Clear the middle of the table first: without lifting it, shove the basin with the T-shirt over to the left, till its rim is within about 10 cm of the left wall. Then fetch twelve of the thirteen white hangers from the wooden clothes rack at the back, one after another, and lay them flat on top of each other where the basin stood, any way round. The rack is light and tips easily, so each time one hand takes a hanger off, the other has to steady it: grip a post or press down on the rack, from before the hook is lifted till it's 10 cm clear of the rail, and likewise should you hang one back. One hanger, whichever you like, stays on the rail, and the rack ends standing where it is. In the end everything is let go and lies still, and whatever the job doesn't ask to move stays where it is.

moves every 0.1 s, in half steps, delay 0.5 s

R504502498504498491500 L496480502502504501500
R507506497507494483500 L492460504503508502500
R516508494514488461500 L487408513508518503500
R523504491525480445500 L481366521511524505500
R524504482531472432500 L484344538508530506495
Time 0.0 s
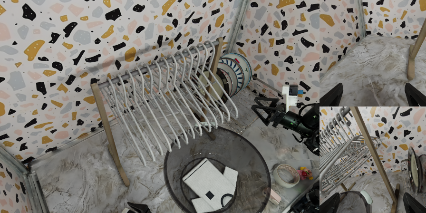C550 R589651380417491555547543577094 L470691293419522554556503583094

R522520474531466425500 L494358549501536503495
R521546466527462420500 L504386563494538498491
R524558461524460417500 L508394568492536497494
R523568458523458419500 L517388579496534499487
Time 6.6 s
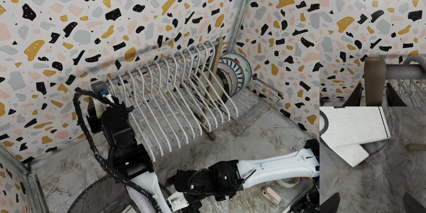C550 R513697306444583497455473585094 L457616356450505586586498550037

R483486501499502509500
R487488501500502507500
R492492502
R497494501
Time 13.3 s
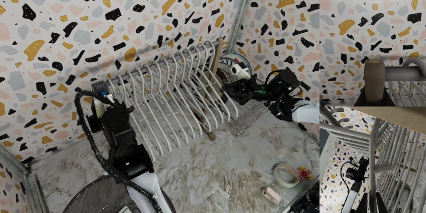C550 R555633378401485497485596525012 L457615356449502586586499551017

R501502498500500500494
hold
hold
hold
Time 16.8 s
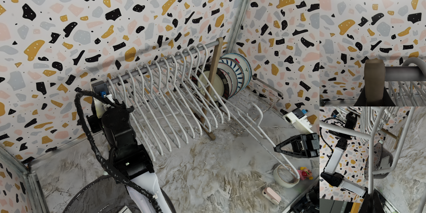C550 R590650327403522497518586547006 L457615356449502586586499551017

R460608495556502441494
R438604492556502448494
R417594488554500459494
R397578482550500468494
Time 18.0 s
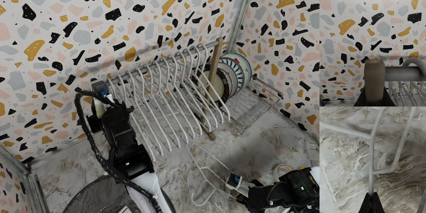C550 R573709310461589522547498588006 L457615356449502586586499551017

R500512507502506504494
R502508508501506503494
R503506507502506501494
R503504507502506501495
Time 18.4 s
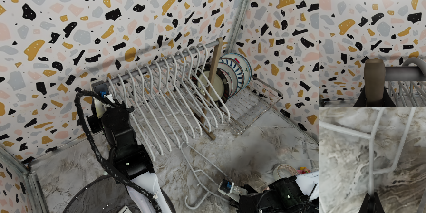C550 R570714310458587525547498588006 L457615356449502586586499551017

R504506508503506499495
R504506508503506499495
R504506508501506498495
R506504506
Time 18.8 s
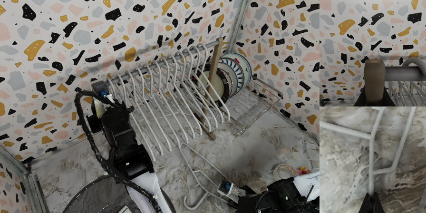C550 R569715310457587525547498588006 L457615356449502586586499551017

R505502503
R505502503
R503502502
hold
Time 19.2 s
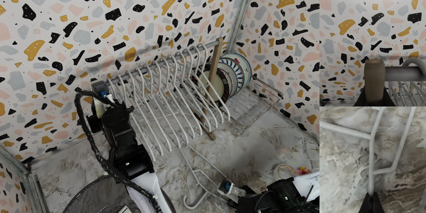C550 R569715310457587526549498587006 L457615356449502586586499551017

hold
hold
R501506503
R501512503
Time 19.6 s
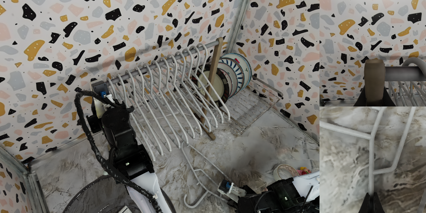C550 R570716310458587527550498587006 L457615356449502586586499551017

R501514503
R500514500
R496508499501498503515
R494502498499498504515
R491500499501498503512
R494500498
R496500499
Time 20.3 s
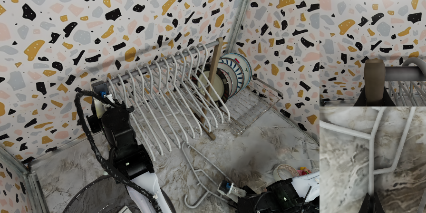C550 R571718311459587527550497587006 L457615356449502586586499551017

R495500497
R497486498
R497470498
R503432517492500512500
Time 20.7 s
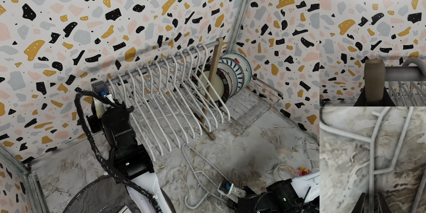C550 R571718311458587527550497587019 L457615356449503586586499551017

R508394534486502522500
R519368565472502539500
R533376584462502547500
R547396589458496549500
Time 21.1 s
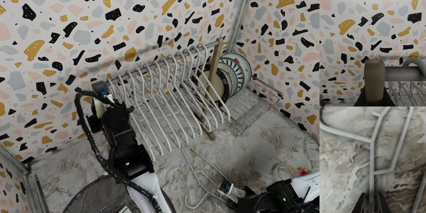C550 R571718311459587527550497587019 L457615356449503586586499551017

R538400576455490554500
R526390565453482560500
R516382559454478565500
R503374553455476571500
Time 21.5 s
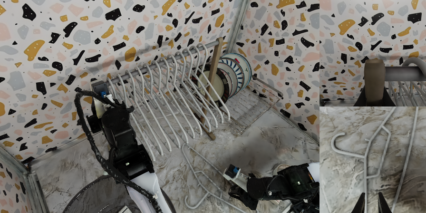C550 R572700323444580523555515582019 L457615356449503586586499551017

R491362547457474575500
R470342549460476582509
R458332556462478583509
R447330558462480583512
